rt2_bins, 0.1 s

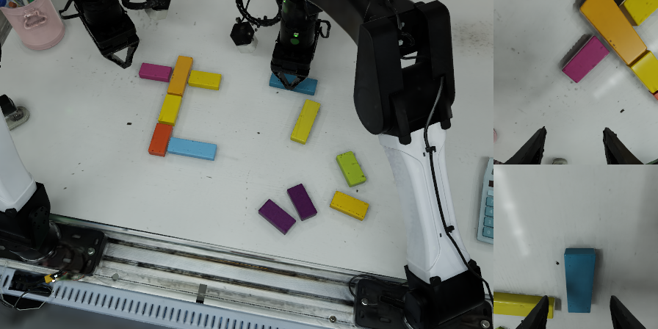R 395 -51 43, -1 -1 -100, 100 -7 -1, 57. L 347 262 90, -1 1 -100, -73 -68 0, 54. Camera -131 -61 720, 43 8 -90, 18 -98 0

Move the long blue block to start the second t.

0 129 127 127 128 128 128 98 128 128 128 128 128 128 104
